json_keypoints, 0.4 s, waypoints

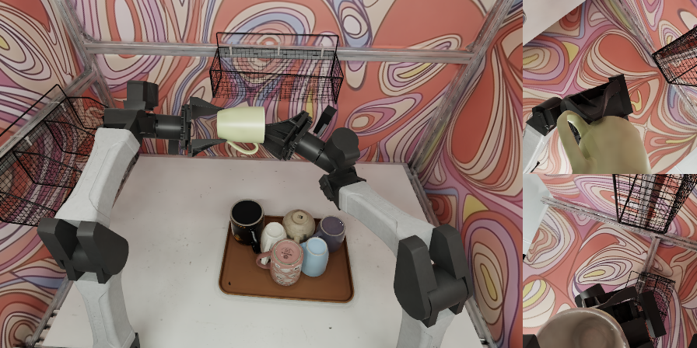R 431 29 385, 43 86 28, 35 13 -93, 39. L 423 114 414, 22 -95 -22, 81 5 59, 66. Camera -85 -11 790, 69 5 -72, 6 -100 -1
{"right": {"points": [378.9, -74.0, 351.6, 420.7, 24.9, 412.6, 441.4, 32.4, 358.0]}, "left": {"points": [396.1, 227.7, 440.5, 457.7, 116.0, 439.8, 388.2, 111.4, 388.8]}}

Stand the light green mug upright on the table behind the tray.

{"right": {"points": [386.8, -61.1, 354.1, 434.3, 36.7, 413.0, 454.4, 42.3, 357.6]}, "left": {"points": [395.9, 227.6, 439.5, 440.8, 114.7, 426.9, 404.2, 112.5, 399.6]}}
